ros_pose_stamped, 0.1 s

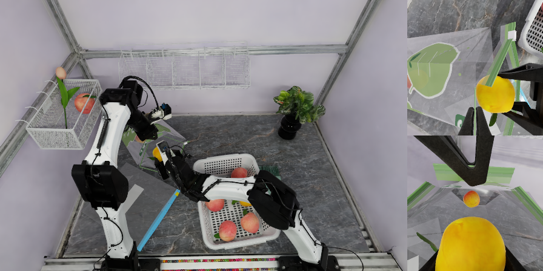R 371 209 163, 81 53 -25, 56 -83 5, 60. L 407 237 239, 20 -28 -94, -84 -55 -1, 1. Camera -125 53 875, 64 -1 -77, -2 -100 -1
right_pose: {position: {x: 0.3708, y: 0.2086, z: 0.1629}, orientation: {x: -0.752, y: -0.245, z: -0.590, w: 0.161}}
right_gripper: {position: 0.0599}
left_pose: {position: {x: 0.4066, y: 0.2373, z: 0.2386}, orientation: {x: 0.866, y: -0.470, z: 0.154, w: 0.076}}
left_gripper: {position: 0.0010}

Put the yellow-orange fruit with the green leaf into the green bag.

right_pose: {position: {x: 0.3792, y: 0.2121, z: 0.1829}, orientation: {x: -0.737, y: -0.226, z: -0.611, w: 0.178}}
right_gripper: {position: 0.0450}
left_pose: {position: {x: 0.4067, y: 0.2373, z: 0.2386}, orientation: {x: 0.866, y: -0.470, z: 0.154, w: 0.076}}
left_gripper: {position: 0.0000}
